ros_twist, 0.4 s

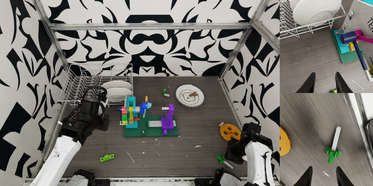R 129 -381 88, 12 -6 -99, -86 49 -14, 41. L 262 233 212, 62 -17 -77, -26 -97 0, 33. Camera -125 73 887, 63 -2 -78, -1 -100 1

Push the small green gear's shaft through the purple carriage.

right_twist: {linear: {x: -0.053, y: -0.055, z: -0.040}, angular: {x: 0.10, y: 0.08, z: -0.33}}
right_gripper: {position: 0.040}
left_twist: {linear: {x: 0.000, y: 0.000, z: 0.000}, angular: {x: 0.00, y: 0.00, z: 0.00}}
left_gripper: {position: 0.033}
